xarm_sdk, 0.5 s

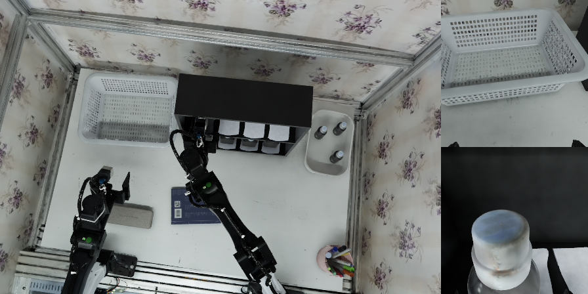R 506 53 249, 97 8 -22, 9 -100 2, 69. L 297 301 195, 91 0 -42, 0 -100 0, 74. Camera 157 -62 1481, 22 4 -97, 20 -98 1
right.set_servo_cartesian([505.9, 53.0, 248.6, 175.7, -77.1, 9.1])
right.set_gripper_position(614)
left.set_servo_cartesian([296.9, 300.8, 195.1, 179.7, -65.1, 0.3])
left.set_gripper_position(666)

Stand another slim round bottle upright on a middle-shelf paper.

right.set_servo_cartesian([443.3, 33.4, 272.1, 182.7, -75.5, 0.0])
right.set_gripper_position(619)
left.set_servo_cartesian([296.9, 300.7, 195.0, 179.7, -65.1, 0.3])
left.set_gripper_position(662)
